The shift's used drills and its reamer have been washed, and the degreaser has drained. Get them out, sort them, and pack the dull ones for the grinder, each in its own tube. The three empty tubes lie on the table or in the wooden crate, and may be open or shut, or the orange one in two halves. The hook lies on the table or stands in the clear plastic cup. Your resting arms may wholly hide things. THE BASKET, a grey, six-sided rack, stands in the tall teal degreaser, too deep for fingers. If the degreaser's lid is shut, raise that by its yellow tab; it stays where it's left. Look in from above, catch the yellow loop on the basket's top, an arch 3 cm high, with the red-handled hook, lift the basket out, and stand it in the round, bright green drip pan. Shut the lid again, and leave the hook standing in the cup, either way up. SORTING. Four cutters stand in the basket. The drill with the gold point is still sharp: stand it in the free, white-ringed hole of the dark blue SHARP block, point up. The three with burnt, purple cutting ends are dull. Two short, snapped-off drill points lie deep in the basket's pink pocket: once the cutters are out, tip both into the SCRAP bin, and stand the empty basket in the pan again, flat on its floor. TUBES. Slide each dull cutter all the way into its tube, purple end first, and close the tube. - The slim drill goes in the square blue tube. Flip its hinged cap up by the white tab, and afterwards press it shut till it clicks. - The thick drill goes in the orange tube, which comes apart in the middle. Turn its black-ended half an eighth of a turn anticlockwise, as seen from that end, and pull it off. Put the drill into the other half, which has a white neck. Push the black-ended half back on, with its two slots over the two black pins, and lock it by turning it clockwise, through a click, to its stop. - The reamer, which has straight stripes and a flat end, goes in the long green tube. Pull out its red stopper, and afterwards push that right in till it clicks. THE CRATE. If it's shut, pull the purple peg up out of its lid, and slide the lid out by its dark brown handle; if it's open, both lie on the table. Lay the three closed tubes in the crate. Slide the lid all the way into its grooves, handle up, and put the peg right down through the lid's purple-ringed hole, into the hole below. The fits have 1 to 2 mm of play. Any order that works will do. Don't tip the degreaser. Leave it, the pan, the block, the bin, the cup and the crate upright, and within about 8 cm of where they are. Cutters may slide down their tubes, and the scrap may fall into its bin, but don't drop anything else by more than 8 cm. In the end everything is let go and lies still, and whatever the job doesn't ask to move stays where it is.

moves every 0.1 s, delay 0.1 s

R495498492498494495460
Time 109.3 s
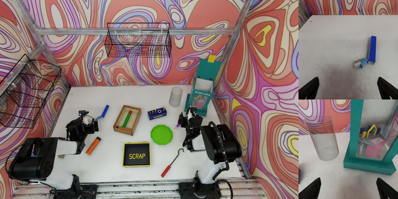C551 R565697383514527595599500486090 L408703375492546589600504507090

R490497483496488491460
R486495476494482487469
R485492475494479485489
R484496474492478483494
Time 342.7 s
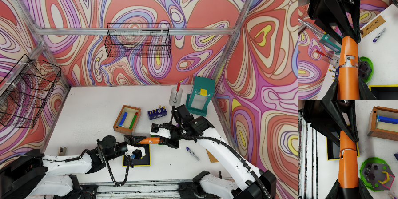C551 R514673327436576507510499600028 L499675329590517541515574435028

R576528522502530469490 L468545514490485512490
R575528522502531468490 L467546515489485512490
R574529522501531467490 L467547515489485512490
R573529522501532467490 L467547515489485513490
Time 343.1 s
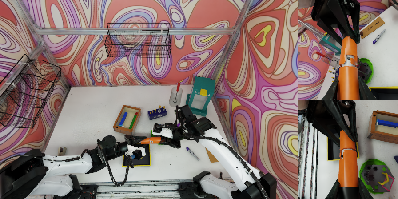C551 R521674329443581513518496598028 L496679331587521545517572433028

R569528521501530468490 L469544513491486512490
R538517509500516483490 L487519502495495506490
R528514513501509495490 L496508497498499502490
R528513521503506504490 L500505495
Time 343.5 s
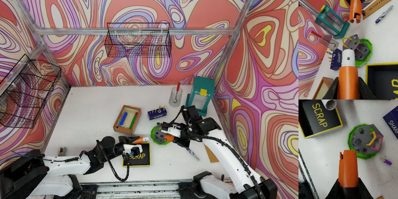C551 R536681332465591521536493593028 L489686334580530553519570431028

R530514528505504508490 L501504495
R513507523506498509490 L502502496
R506507527508494510490 L502500497
R506507532509494512490 L502500498
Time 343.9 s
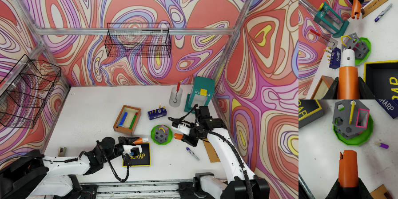C551 R547686337465591523546495589028 L489687334579531553519570431028

R513512538509496513490 L502500498
R507507531509496510490 L502500498
R503506533510495510490 L502500498
R503506537510495510490
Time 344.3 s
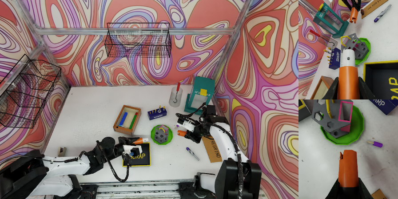C551 R553691345460588526549497587028 L489687333580531552518570431028

R508511544509497511490
R506505538510497509490
R506500542513497509490
R507498546514497509490
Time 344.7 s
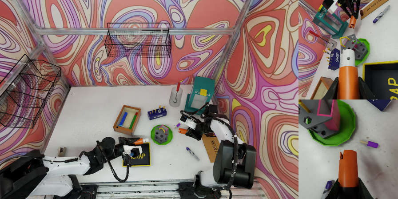C551 R558699353455585526551501586028 L490687333580531551518570430028

R511504552512498510490
R507503543511498509490
R507502542512498509490
R508502544512499509490
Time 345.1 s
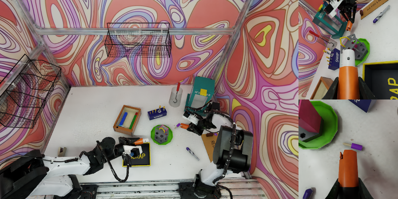C551 R562704363451582529554502584028 L490687333580531551518570430028

R511506550511499510490
R508503542511499508490
R507503539511499508490
R506502537511499508490
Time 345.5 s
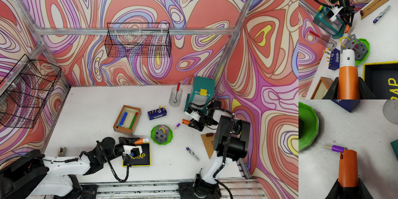C551 R567708373448579533556503583028 L490687333580530551518570431028

R507504538510499509490
R507504535509499508490
R504500528508498508490
R500500522508498506490
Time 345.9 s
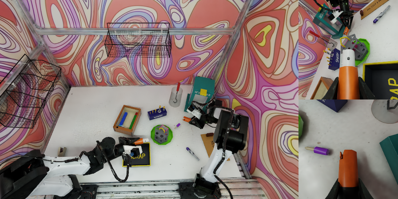C551 R570712379446576535557503582028 L490687333580530551518570431028

R497501517508498506490
R495503512507497505490
R495505511506497505490
R495507509506497505490
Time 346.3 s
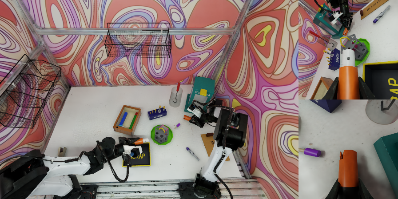C551 R571714382445575536557502582028 L490687333580530551518570431028

R495507508506498505490
R495507508506498504490
R495507506504498504490
R496506505503498504490
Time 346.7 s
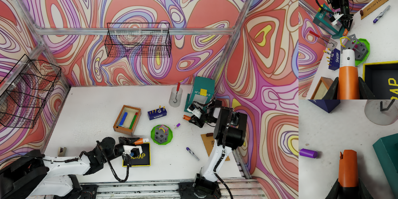C551 R571715383444573539557500582028 L490687333580530551518570431028

R496506503502498503490
R496506503502498503490
R496506503502498503490
R496506503502498503490
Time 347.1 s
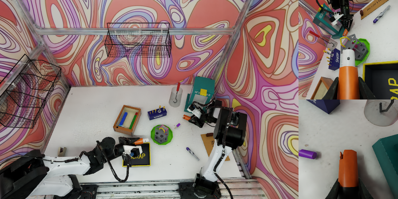C551 R570715383443572539557500582028 L490687333580530551518570431028

R497505502
R499505500
R500504499
R500504499
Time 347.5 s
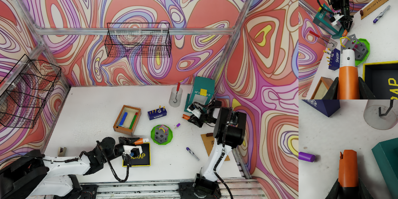C551 R569715385440569540556500583028 L490687333580530551518570431028

R500503498
R501503498
R501503498
R501503498
R501503498
R501503498
R500503498
R500502498
R500502498
R500502498499500499516
R500502498499500499516
R500502498499500500514
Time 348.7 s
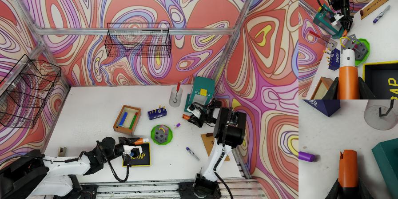C551 R570717384442571539556500583042 L490687333580530551518570431028

R498496501
R498496501
R498496501
R500476494
R502456487
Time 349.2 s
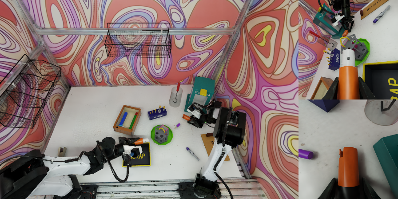C551 R570717384442571539556501583042 L490687333580530551518570431028

R500444469501500501500
R500434459504501500500
R497435449506501500500
R495441446504501500500
